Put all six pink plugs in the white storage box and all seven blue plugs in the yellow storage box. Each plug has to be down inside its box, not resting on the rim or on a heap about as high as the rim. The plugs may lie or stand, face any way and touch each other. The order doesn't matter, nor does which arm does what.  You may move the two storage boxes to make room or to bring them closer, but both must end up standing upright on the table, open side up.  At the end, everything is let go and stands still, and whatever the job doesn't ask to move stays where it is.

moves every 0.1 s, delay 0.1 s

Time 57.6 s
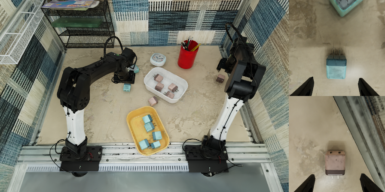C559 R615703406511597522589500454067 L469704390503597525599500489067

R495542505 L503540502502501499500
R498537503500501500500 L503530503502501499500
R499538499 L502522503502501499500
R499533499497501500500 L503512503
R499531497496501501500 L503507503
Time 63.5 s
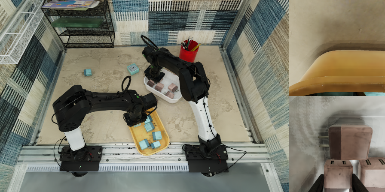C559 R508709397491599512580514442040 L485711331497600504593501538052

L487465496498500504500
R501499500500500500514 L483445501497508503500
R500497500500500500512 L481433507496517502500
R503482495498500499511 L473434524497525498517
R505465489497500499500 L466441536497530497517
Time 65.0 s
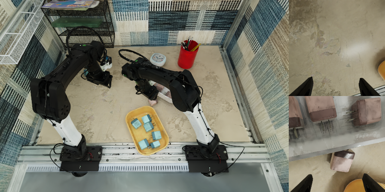C559 R505703366530595504569481430074 L440684377511599504587492452069

R501480505507504505500 L461508559514554495500
R501480504506503504500 L459509558513554495500
R502479503505503504500 L456510560513551496500
R501479503504502504500 L455512559513548497500
R501481502503502504500 L456518561514540499500
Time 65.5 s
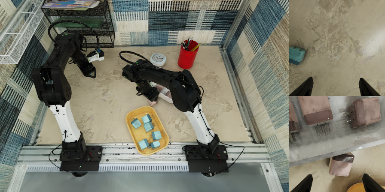C559 R505702367529596508568485428074 L418686400517598511550501413069

R502487501502501502500 L459524563515534499500
R503498500 L473537547509524499500
R504507499498501498500 L485547531504516497500
R503508499497500498500 L499538514501510496500
R502507499498500498500 L505522512502507496500
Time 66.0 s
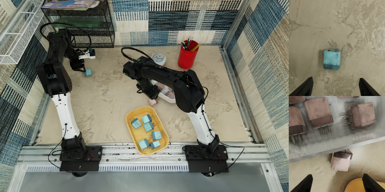C559 R506698368526596510567489426074 L405696415519597515527510404069

R501507499498500498500 L505511510503504496500
R501507498498500498500 L505509510503503496500
R501507498498500498500 L505509509502502496500
R501507498497500498500 L505509509502502496500
R501507498497499498500 L504509507501502497500
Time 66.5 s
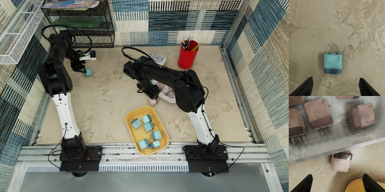C559 R506698368526596510566489426074 L405698417521597516523511403069

R501506498 L503507506
R500506499 L501501504
R499504499 L501497503
R499502500 L500497502
L500498500
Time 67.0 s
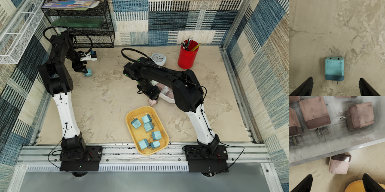C559 R506700367529595508566486426074 L406700418523596516522511403069

hold
hold
hold
hold
R500509502502499503500 L496512504501498500500
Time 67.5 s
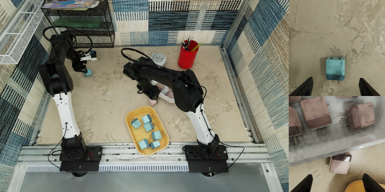C559 R506700368528596508567486427074 L406700418523596516522511403069

R502519505505498505500 L492525509503497501500
R505529502504498504500 L492534508502497501500
R504528501504498504500 L493537505500497500500
R498519503504499504500 L494531503499498500500
R498514502503499504500 L496528500
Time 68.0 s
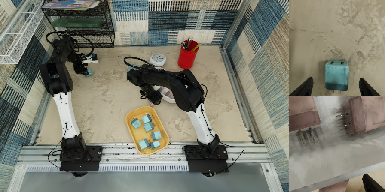C559 R510712365530595505568483428074 L405709420523596518523513403069

R497506502503500503500 L497521498
R498504501503500502500 L497514498
R498500501503500502500 L497508499
R498500501502500502500 L497508498
L497508497
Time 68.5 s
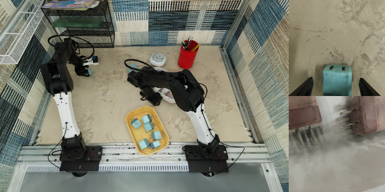C559 R510714366529596507568484428074 L405712421522596518523513404069

L497508496498498500500
L498507497498498500500
L498505498
L499503499
L499502499
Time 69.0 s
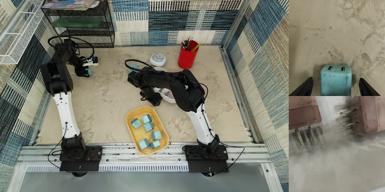C559 R510714366528596507568486428074 L404714420523596518524512404069

L500502499
hold
hold
hold
hold
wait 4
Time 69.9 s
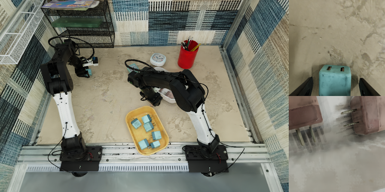C559 R510714366528596508568486428074 L404714420522596517525511404069

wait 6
R501499500500500500460
R501500500500500500460
R501481490499500498460
R501464481498499496460
R506438487502499494460
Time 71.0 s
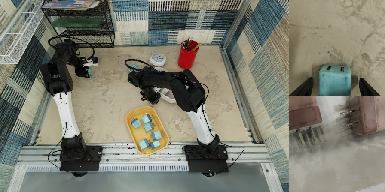C559 R510712364529596507568485428043 L404714420522596517525511404069

R507419496508497493460
R514414516515500493490
R521418530519502492490
R528450552521507491490
R533479569523511491490
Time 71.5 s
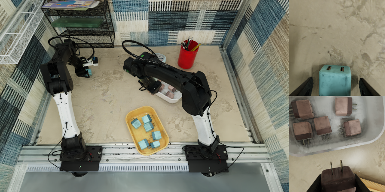C559 R510681371529592525569498428043 L404714420522596517525511404069

R542518573519513488490
R542544573515513487490
R532563557508510488490
R524570542503507490490
R515560530502504494490
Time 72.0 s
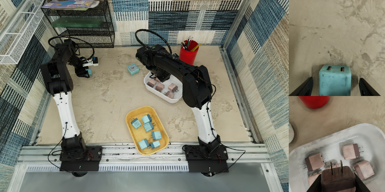C559 R527690392544584531555502416043 L404714420522596517525511404069

R508549524503502497490
R503539516502501497490
R502536510500500497490
R501529505499499496490
R502523504499500496490
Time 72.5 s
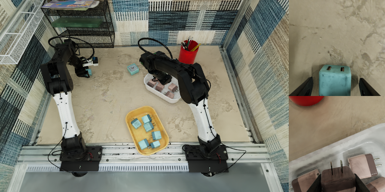C559 R530703397547583530552501415043 L404714420522596517525511404069

R502517504500500497490
R502515504500500497490
R502514504500500497490
R503514503499500496490
R503512503499500497490
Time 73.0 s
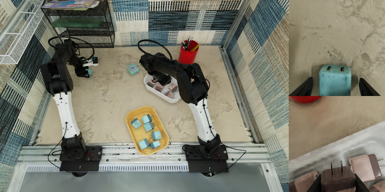C559 R530706397548582530552500415043 L404714420522596517525511404069

R502508502
R501502502
R500498502
hold
hold
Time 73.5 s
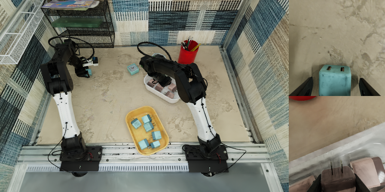C559 R531709398550582529552499415043 L404714420522596517525511404069

hold
hold
R499497500500500500514 L500500500500500500460
R499496500500500500512 L500500500500500500460
R499496500500500500511 L503480494498501499460
R499496500 L506459488497501499460
